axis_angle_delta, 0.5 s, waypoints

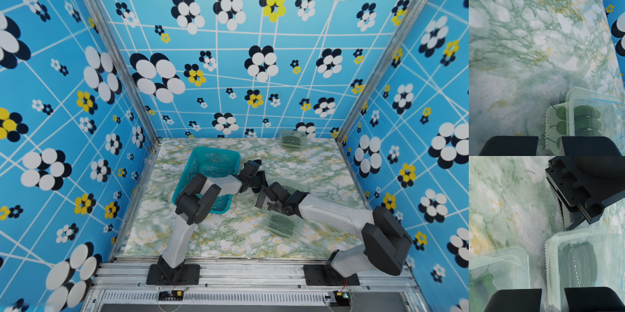R 264 -168 67, 53 -3 -85, 79 -34 51, 0. L 355 -106 25, 32 -73 -60, -26 -68 69, 0. Camera -123 60 875, 64 1 -77, 0 -100 -1

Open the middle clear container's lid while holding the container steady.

right position: 0.1 -0.8 0.7; rotation: -0.42 -0.90 0.12 8.0
left position: 0.7 -1.3 0.6; rotation: -0.71 -0.68 0.18 0.9
